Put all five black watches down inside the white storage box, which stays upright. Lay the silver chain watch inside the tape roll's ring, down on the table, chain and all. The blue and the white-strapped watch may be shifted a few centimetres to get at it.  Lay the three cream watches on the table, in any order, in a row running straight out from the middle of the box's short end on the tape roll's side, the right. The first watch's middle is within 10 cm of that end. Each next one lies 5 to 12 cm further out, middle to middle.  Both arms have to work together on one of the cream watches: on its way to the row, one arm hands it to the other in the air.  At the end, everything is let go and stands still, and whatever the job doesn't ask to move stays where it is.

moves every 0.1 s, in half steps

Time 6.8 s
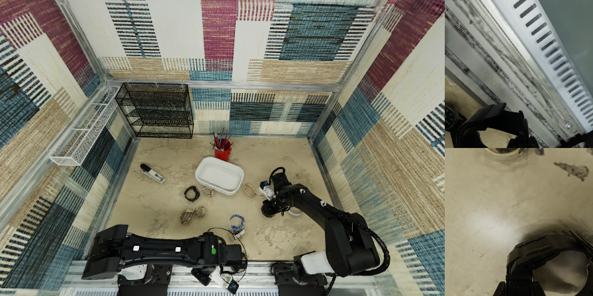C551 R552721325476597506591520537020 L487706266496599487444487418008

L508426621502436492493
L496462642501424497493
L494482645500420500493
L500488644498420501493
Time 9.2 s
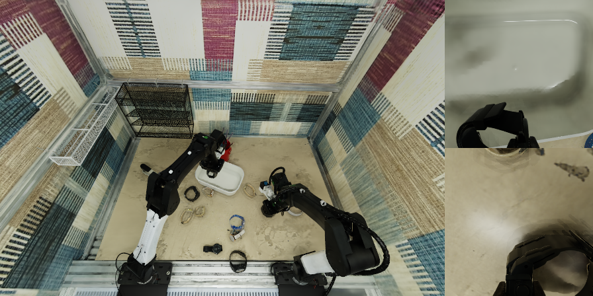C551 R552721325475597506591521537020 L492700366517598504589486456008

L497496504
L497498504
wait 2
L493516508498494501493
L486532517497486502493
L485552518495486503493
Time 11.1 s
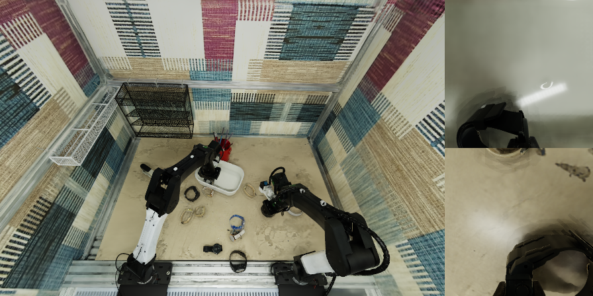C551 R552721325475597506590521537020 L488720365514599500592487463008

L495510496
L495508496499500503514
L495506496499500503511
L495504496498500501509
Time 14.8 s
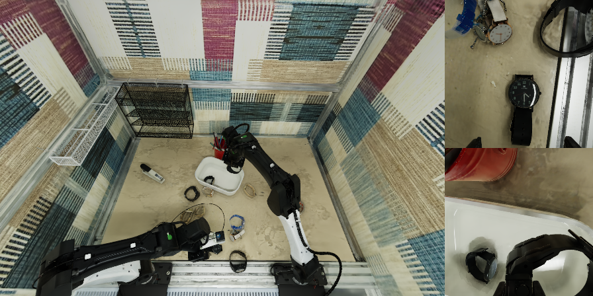C551 R510698375485597521594521472020 L487709285546588507515500401060

hold
hold
R501496497
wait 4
R501496497
R499496498
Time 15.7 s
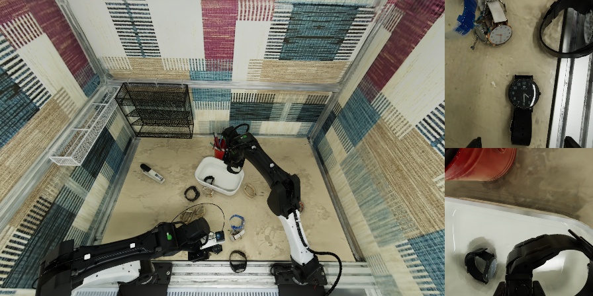C551 R510699375485597520594521472020 L487709285547588507515500401060

R499494498
R498492501
R498492501
R498494501
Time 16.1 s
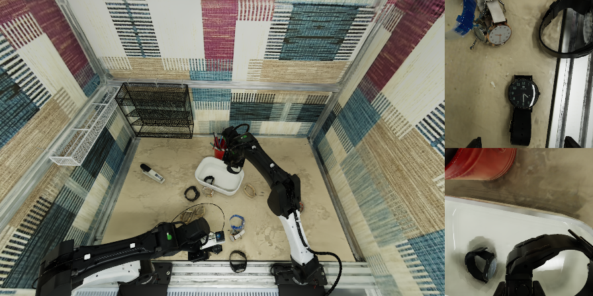C551 R510698375484597520594521472020 L487709285547588507515500401060

R498496501
hold
R495500491499522503490 L520508507500496512500
R490504483497544506490 L541516516500494521500
R486512467494556506490 L559534520499494523500
R484520459492558502490 L562546525503492517500
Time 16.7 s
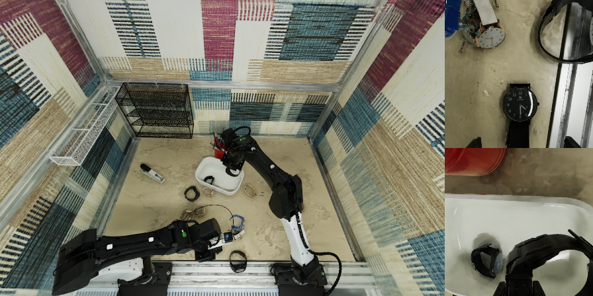C551 R508698371485597520588523458020 L492714285536593503514498401060

R484526459492558502490 L546556520504494507500
R486528462494558501490 L535558517504494503500
R482528471497550502490 L524552514504494503500
R475528480502540503490 L510554510503496505500
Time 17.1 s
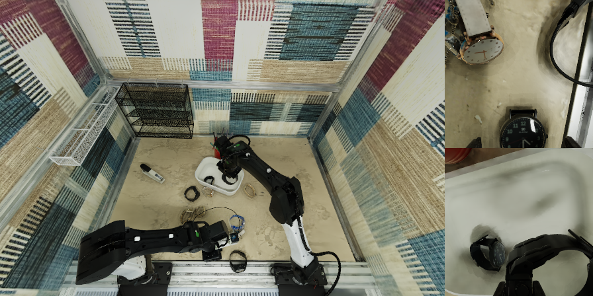C551 R505701364487597518577521440020 L495722286532595503515498401060

R484550488503528501490 L502540508503496505500
R498572492501520497490 L500524509504496503500
R508580498500516496490 L502512508504496500500
R511580503502512495490 L502508508
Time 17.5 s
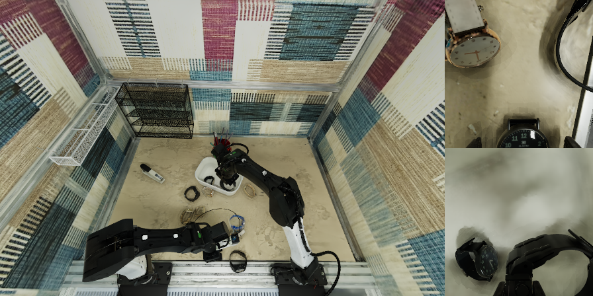C551 R502709360488598518571521433020 L496726286531595503515498401060

R511568503501508493490 L499510507
R513560502500506491490 L498510508504496503500
R511544503500506491490 L497510506502496503460
R512540500498506492490 L497508504502498503460
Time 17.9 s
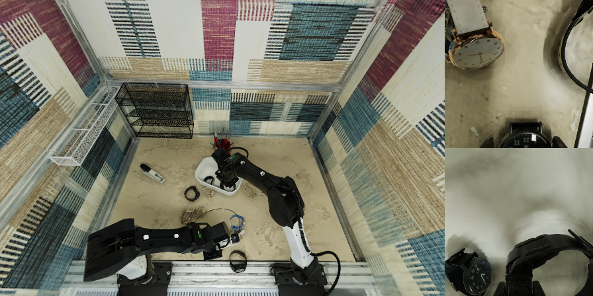C551 R503715360488598518570521432020 L496726287531595504516499401043

R513536499498506492490 L497506502501498502460
R514536497497506490490 L498504501501500502462
R514534497497506490490 L498504501501500502462
R514530497497506490490 L498504501501500502462
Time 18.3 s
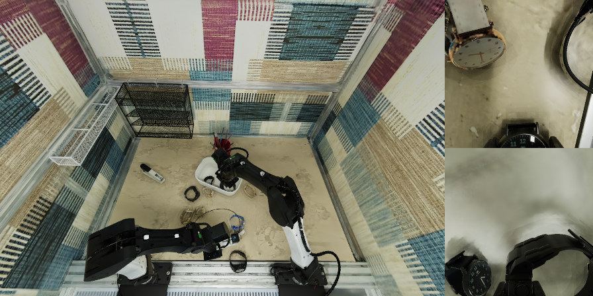C551 R503716360489597519570522432020 L496726287531595504517499401038

R512530498495504491514
R510528497496502493511
R507524496496502493510
R505520497495500496500
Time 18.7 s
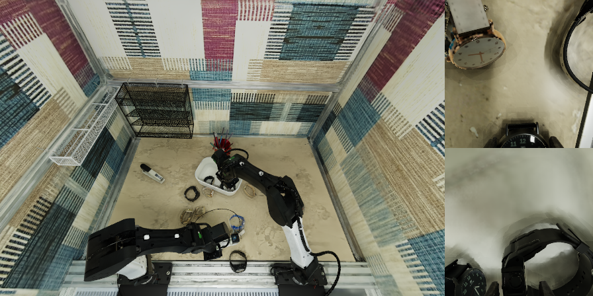C551 R504718360492598519569519430031 L496726287531595504517499401038

R503514496
R501506497
R514480483494498497500
R526458472489498492500
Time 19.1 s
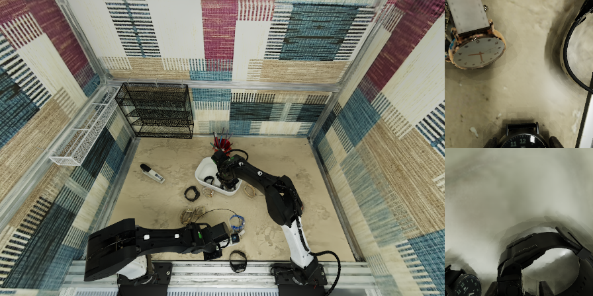C551 R504719360492598518569518430031 L496727287531595504517499401038

R522418486497502499500 L473486492496500514490
R514380504509502509500 L447468484491500525490
R543382487513508511500 L462420489495498519490
R577392462513512511500 L485372497498498505490
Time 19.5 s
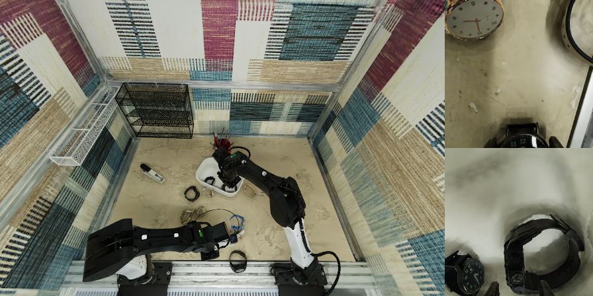C551 R508711356494598517569516429031 L492723286522598503517499401038

R614422434508516507500 L519350542502482487490
R625450428505520504500 L536352581506468478490
R617470430505520504500 L517406617502450487490
R610478434505518504500 L497452634498440497490
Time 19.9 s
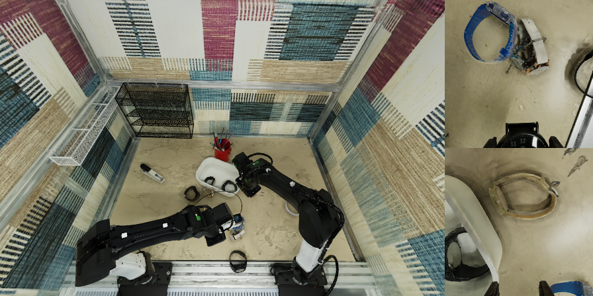C551 R529706342497599514562513423031 L498704300530595512534501406038

R585476451507508505500 L488484639495436503490
R561474466511498508500 L488492639495434503490
R521474472511472508500 L495482640496434497490
R498480467509450509500 L500472644500434496490
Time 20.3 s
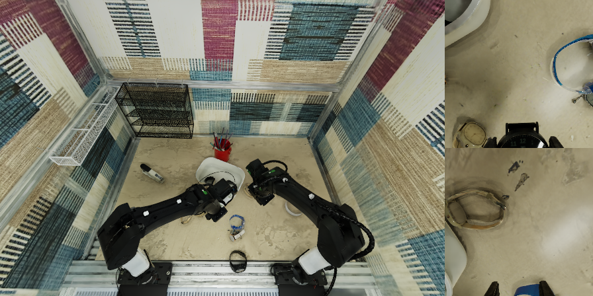C551 R540705334497599515563514423031 L496707323520596518564501423038

R480482452509428509500 L499472642500434496490
R474482437509412511500 L495476640499432498490
R466480423509402511500 L490480634497432499490
R462478423510398513500 L486480631495432503490
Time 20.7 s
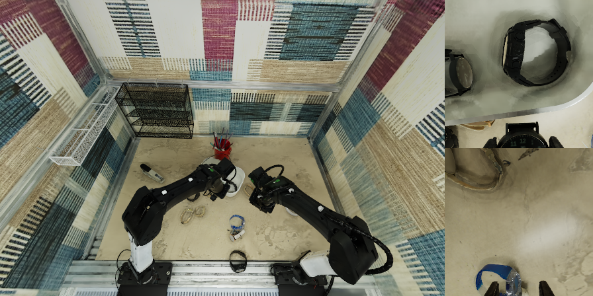C551 R539705324490599514587515453031 L498707347513596524586502448038

R462480423510398513500 L489478632498436501490
R463484422508398514500 L493476635500440500490
R465484421509398516505 L499474617503452496490
R466484418509398516505 L503472599505464493490
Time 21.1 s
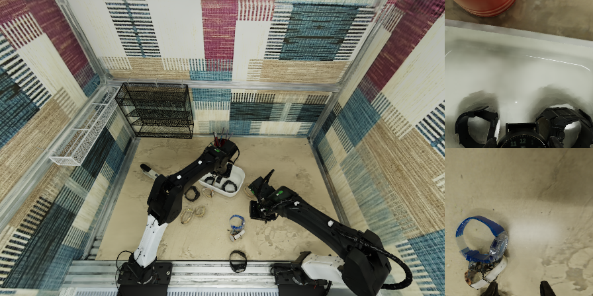C551 R535705314483598510598518492033 L500707368507596529596502472038

R467486416509396516500 L495474553503478496490
R466486414510396517500 L489476517499486498490
R467486413510398517500 L486478499497492499490
R467486413511398519500 L489478497
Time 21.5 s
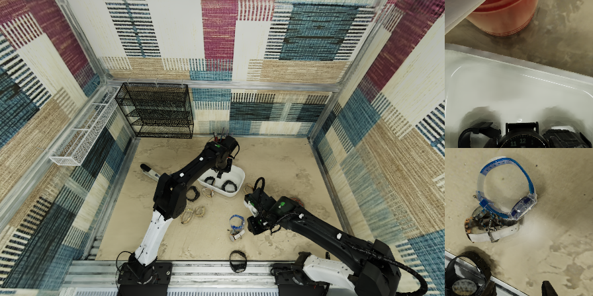C551 R531705302476597503589520540035 L500706375505595530598501480038

R467484413511400519500 L491476500
R467486413509400520500 L491476500
R469486412510400522505 L494478501
R469486412508402523505 L498482501
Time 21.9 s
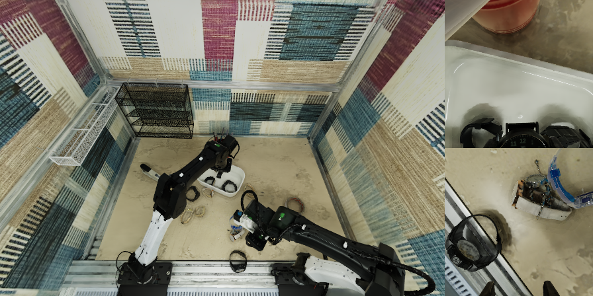C551 R527705288472596494554521582039 L499705374505596529598501481038

R472486413508406523500 L499486503
R472486413505410522500 L499486503
R477488426504426519500 L499488503
R481488437501442518500 L501490502
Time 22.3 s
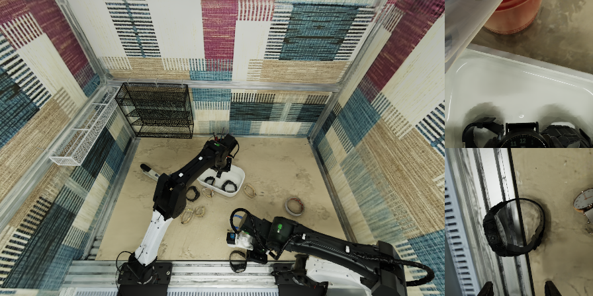C551 R524705277472595486515519597040 L499705375505596529598501482038

R487486459497464515500 L503492501
R490486474496478514500 L504492500
R490486483495488512500 L504492500
R491486484495492512500 L504492500
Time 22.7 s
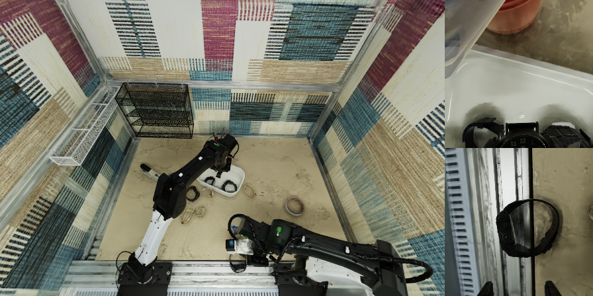C551 R524705274472595484506519598040 L499705375505596529598501482038

R491486484495492512500 L503492501
R489486485495492512500 L503492501
R490486487494494510500 L503492501
R492490490497496506500 L503492501
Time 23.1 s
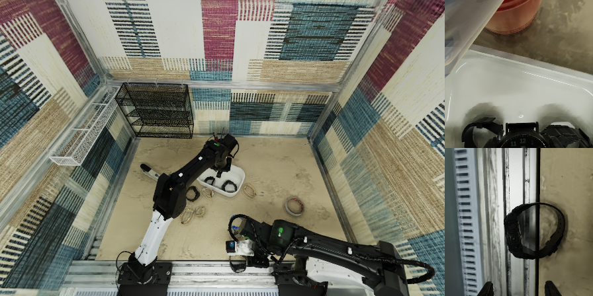C551 R523704273470593481502520598040 L499705375505596529598500482038

R495494496 L501494502
R497496499 L500494500
L500496500
hold
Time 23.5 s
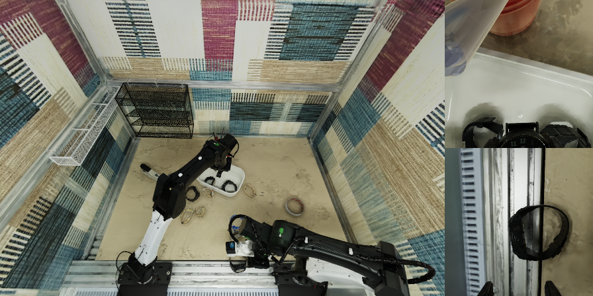C551 R523703272469593480501521598040 L499704375506595530598500482038

hold
hold
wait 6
R477514504504486507500 L506502499501520502490
R456530506508472514500 L514500497501540502490
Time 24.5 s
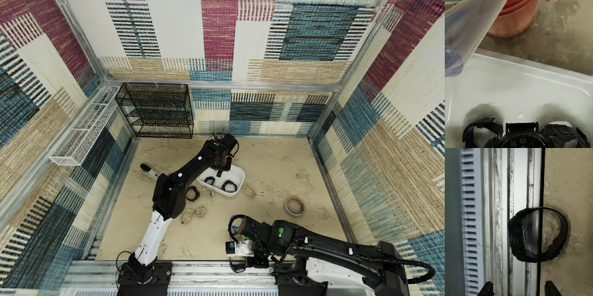C551 R521704273468593481499520598040 L500703375507595530598500478038

R453556498506470510500 L515500494501552502490
R461576487500474504500 L513500490499554503490
R476578477498482501500 L508500489499554503490
R480568477498488501500 L506500490499552503490
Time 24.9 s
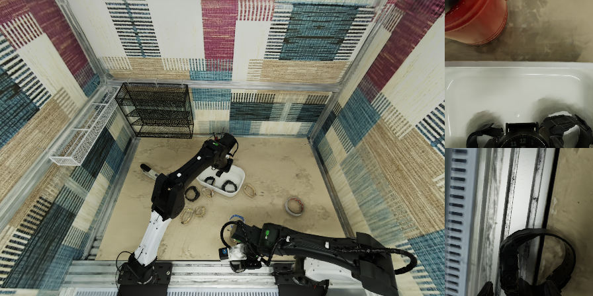C551 R517714271470593478487519597040 L502703374513595528590500456038

R489556476497492499500 L506502490499552503490
R497550479495496496500 L508500489498552501490
R501536486495498496500 L511498491500554500490
R504524491495500496500 L514496497503554498490
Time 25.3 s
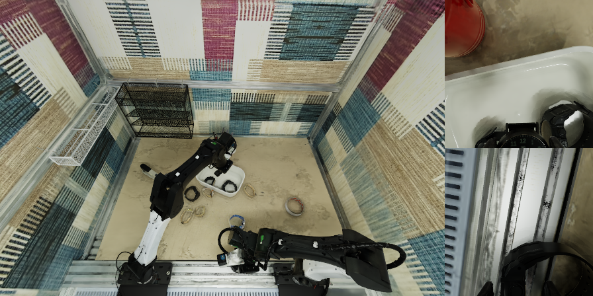C551 R516720269471593477484519597040 L503702373519595524577500436038

R503514494 L517502509507546496490
R505512493 L520508519510538494490
R509512491495502496500 L517534518506526494490
R509514491494500494500 L512564514503516496490
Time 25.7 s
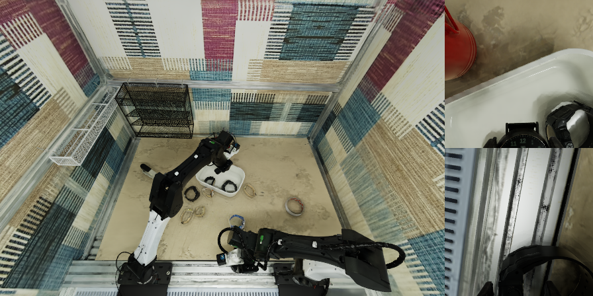C551 R515720269470592477483519597040 L504702375525594524566502425038

R509512491494500494460 L505592509497510502490
R508508493497500495460 L503604510495506503490
R505502497499500498480 L506596515496506500490
R505502497499500498480 L504604516496504500490
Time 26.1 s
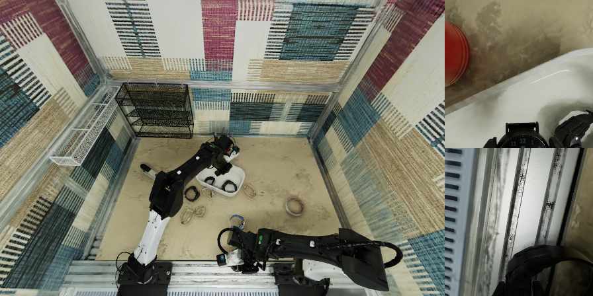C551 R515722268471593475484521597021 L505710377526593525564502423038

R505502497499500498480 L499610503490504503490
R505502497 L495608491488504507490
R505502497 L497586490488504507490
R505502497 L500568491490504503490
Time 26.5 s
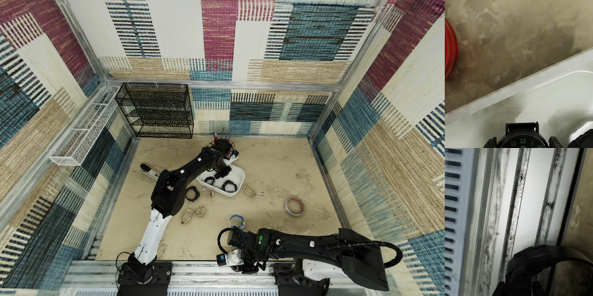C551 R515722268471593475484521597021 L504718377525594523564502423038

R505502497 L499556494490502503490
R505502497 L499552494490502503490
R505502497 L498552492490502503490
R503502498 L498552492490502503490
